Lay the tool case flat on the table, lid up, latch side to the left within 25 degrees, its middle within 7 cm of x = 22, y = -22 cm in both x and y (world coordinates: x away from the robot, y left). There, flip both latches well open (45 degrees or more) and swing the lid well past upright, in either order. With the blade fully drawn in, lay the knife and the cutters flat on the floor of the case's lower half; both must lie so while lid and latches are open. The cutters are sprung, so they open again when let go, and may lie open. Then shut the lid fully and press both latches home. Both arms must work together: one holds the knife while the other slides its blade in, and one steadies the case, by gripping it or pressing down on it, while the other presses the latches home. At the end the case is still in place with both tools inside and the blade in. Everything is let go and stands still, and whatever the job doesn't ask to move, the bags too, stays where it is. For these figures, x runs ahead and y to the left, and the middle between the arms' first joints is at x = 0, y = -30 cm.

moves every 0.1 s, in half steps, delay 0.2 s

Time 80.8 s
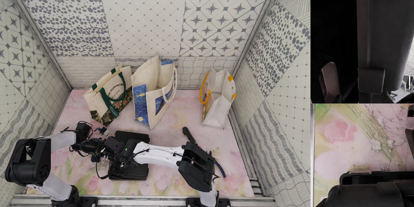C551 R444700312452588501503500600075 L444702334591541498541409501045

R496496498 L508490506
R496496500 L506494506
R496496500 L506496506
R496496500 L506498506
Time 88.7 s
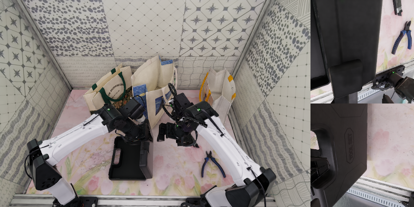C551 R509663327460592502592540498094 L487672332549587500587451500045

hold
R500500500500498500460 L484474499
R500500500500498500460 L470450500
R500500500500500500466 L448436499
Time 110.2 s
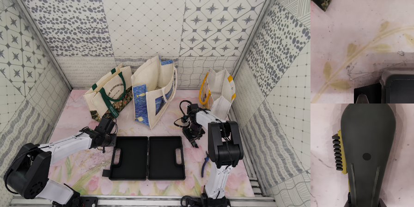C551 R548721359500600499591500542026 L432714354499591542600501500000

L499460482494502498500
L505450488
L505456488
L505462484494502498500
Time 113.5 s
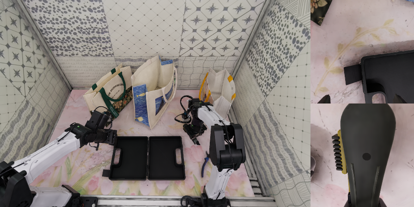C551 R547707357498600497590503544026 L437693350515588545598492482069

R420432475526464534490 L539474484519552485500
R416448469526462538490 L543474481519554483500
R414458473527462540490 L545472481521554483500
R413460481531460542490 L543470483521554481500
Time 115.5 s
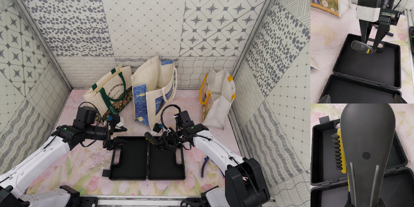C551 R496688336423564504517514598026 L464666335588547511517491402069

R459450492522482527490 L514486493509520489500
R463454490520482525490 L514488495507520490500
R467454492520484525490 L512488495507518492500
R467456492520484525490 L512488493507518492500
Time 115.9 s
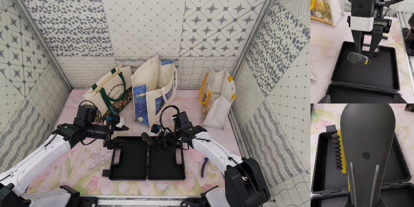C551 R491686335419558502510510599026 L466663335590543506508495400069

R467460490517484523490 L512488493506518492500
R471460492517486521490 L510492493506516492500
R478460495515488519490 L508496498504512494500
R484464497513490517490 L504500496502510496500
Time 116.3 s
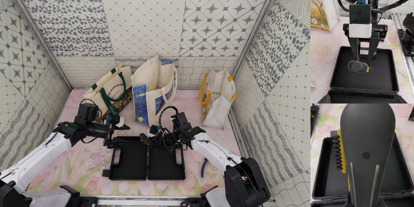C551 R489684334416554501505507600026 L467661334591541502503498400069

R486466497513492515490 L504500498502508496500
R486468497511492513490 L504500498502508496500
R486470497511494513490 L504500500500506496500
R488472497511494511490
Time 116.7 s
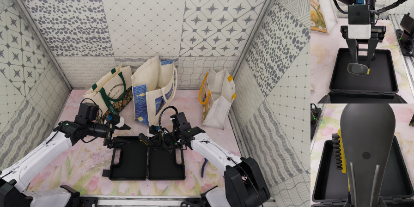C551 R488684334415553500504506600026 L467661334592540501502498400069

R492476498509496509490
R496484500504498506490
R500492500
hold
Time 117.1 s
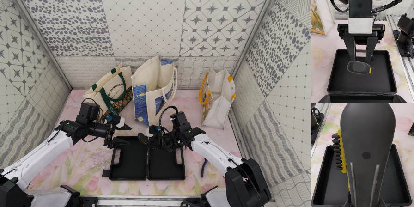C551 R487680334412548500501502600026 L468662333592539498499498400069

hold
hold
L528514504502498500500
L554526505
L560532506502496502500
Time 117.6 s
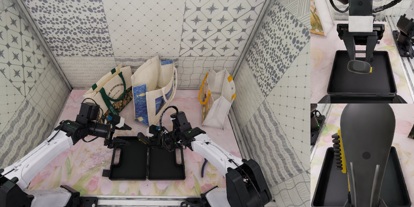C551 R487680334412548500501502600026 L468661334592538498499499400069

L559540512500492504500
L553538519500488504500
L536530532500488504500
L519524545498488504500
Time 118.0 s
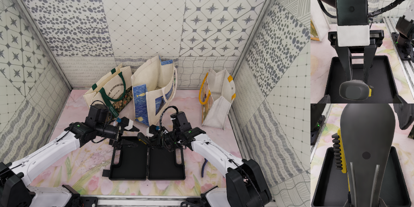C551 R487680334412548500501502600026 L480665333593538495495500400069

L504516558498488502500
L500504562500488502500
L497496546504490500500
L496494530504492500500
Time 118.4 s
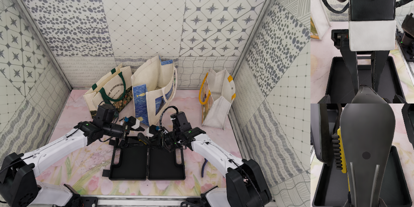C551 R487680334412548500502502600026 L482668337592539495496497400069

R496500496 L488484527506490500500
R496500496 L484474527506490500500
R496500496 L478466527508490500500
R498502496 L476460526508490500500
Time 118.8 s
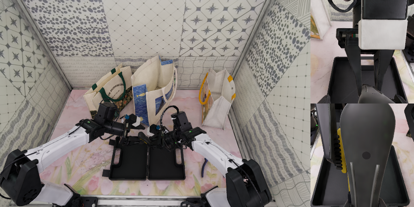C551 R487680335412548501502502600026 L482668338592539494496496400069

R500502494 L474456526510490499500
R500504494 L474452526510490499500
R500504494 L472448526512490499500
R500504494 L469446524514488499500
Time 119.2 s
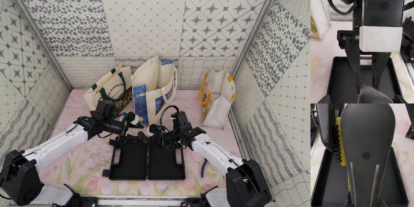C551 R487680335412548501502502600026 L480664338592539492495493400069

R500504494 L475454524514488499500
R500502496 L479464525514488497500
L486474505514488499500
L487478487514488499500
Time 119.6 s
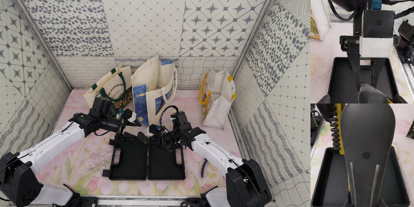C551 R487680334412548501502502600026 L478661338592539493495493400070

L471472480514488499500
R500498504 L461478478510490499500
R503494512 L461492486502492502500
R501494512 L459506490496494506500
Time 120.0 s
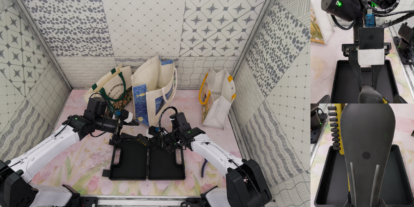C551 R487681332413549498500503600026 L475654335593537498497501400070

R501494510 L461512490494496506500
R498494508 L465506490494498504500
R500496508 L469498488
R500498506 L473492488
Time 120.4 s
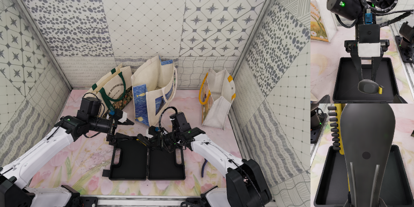C551 R486681333413549499500502600026 L470655335592539500500499400070

R500498504 L475488489
L477484489
L477484489
L481486489
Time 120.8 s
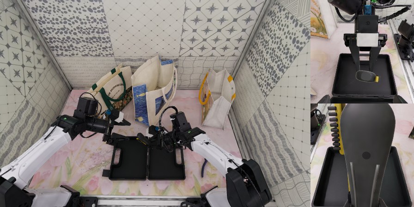C551 R486680333412548500500502600026 L467655335592539499500498400070

L487490491
L491492491
L493492490
L494492492
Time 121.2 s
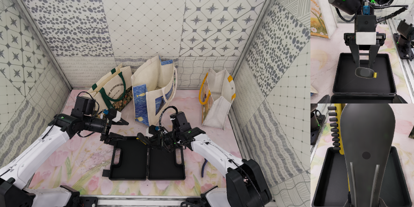C551 R486680333412548500501502600026 L466654335592539499500498400070

L494492492
L496492494
L498496496
hold
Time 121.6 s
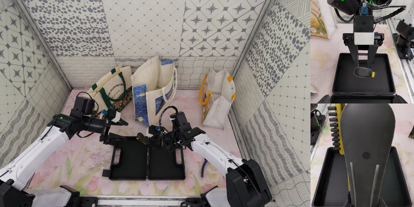C551 R486680333412548500501502600026 L465653334592539500500499400070

hold
hold
L486508501488490507473
L472514500477480511473
